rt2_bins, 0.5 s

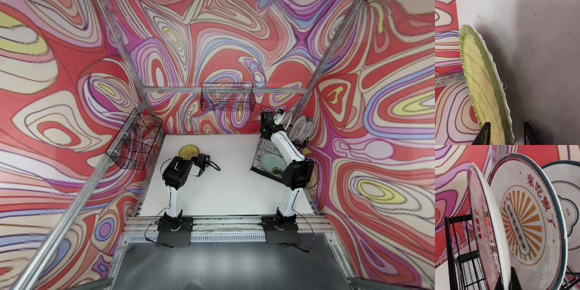R 519 -349 321, 58 -73 -35, -75 -65 12, 5. L 450 251 22, 75 42 -50, -44 -24 -86, 29. Camera -120 63 892, 64 -1 -77, 0 -100 0

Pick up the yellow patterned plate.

0 129 129 111 128 131 129 255 127 128 126 128 130 126 231
